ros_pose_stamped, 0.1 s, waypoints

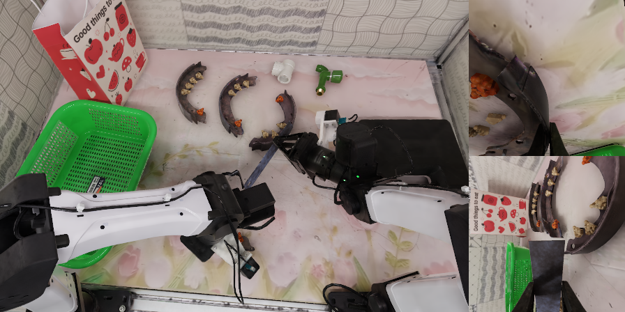R 336 -119 104, 61 68 -40, -7 -46 -88, 26. L 138 46 46, 4 17 -99, -76 65 8, 5. Camera -3 -23 711, 45 2 -89, 1 -100 -2
right_pose: {position: {x: 0.3357, y: -0.1190, z: 0.1042}, orientation: {x: -0.815, y: 0.194, z: -0.258, w: 0.481}}
right_gripper: {position: 0.0260}
left_pose: {position: {x: 0.1382, y: 0.0464, z: 0.0461}, orientation: {x: -0.415, y: 0.906, z: 0.067, w: 0.054}}
left_gripper: {position: 0.0045}

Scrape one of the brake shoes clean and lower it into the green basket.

right_pose: {position: {x: 0.3326, y: -0.1075, z: 0.1077}, orientation: {x: -0.840, y: 0.056, z: -0.135, w: 0.523}}
right_gripper: {position: 0.0000}
left_pose: {position: {x: 0.1228, y: 0.0083, z: 0.0620}, orientation: {x: -0.612, y: 0.786, z: 0.059, w: 0.062}}
left_gripper: {position: 0.0000}
